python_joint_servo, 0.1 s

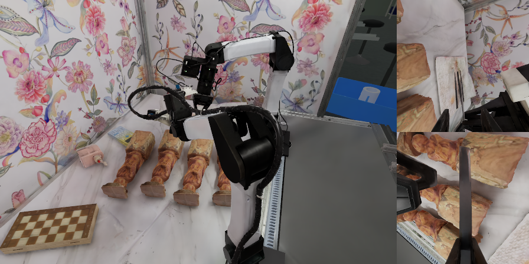R joints 21 89 80 -67 -20 -1, 278 -136 183, 9 39 -92, 43 -84 -32, 13. L joints -42 96 64 6 22 -67, 324 -71 206, 36 -84 -41, -5 -45 89, 38. Camera 11 595 675, 28 -75 -59, -94 -34 -1
right.servo_j([0.370, 1.549, 1.390, -1.172, -0.342, -0.019])
right.gripper.move(0.013)
left.servo_j([-0.728, 1.672, 1.109, 0.109, 0.393, -1.163])
left.gripper.move(0.038)

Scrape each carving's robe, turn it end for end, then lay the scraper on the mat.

right.servo_j([0.380, 1.492, 1.393, -1.160, -0.359, -0.021])
right.gripper.move(0.000)
left.servo_j([-0.744, 1.717, 1.169, 0.138, 0.371, -1.175])
